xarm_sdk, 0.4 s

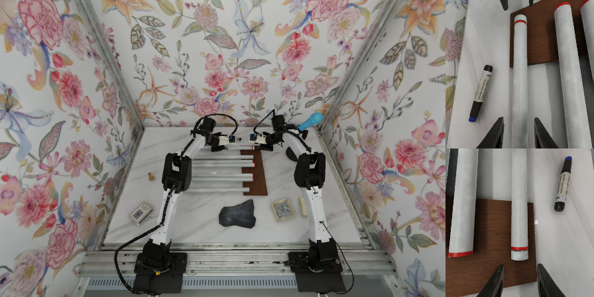R 573 -138 48, 27 54 -80, 96 -4 29, 35. L 569 41 58, 31 -62 -72, -91 2 -42, 33. Camera -133 63 887, 63 0 -77, -1 -100 0
right.set_servo_cartesian([573.3, -138.2, 48.0, 159.8, -32.0, 98.7])
right.set_gripper_position(315)
left.set_servo_cartesian([568.8, 40.5, 58.4, -149.7, -33.9, -109.5])
left.set_gripper_position(299)

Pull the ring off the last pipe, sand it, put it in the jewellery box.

right.set_servo_cartesian([576.6, -133.4, 34.9, 159.7, -31.6, 99.2])
right.set_gripper_position(325)
left.set_servo_cartesian([576.5, 40.7, 36.9, -150.1, -33.7, -109.3])
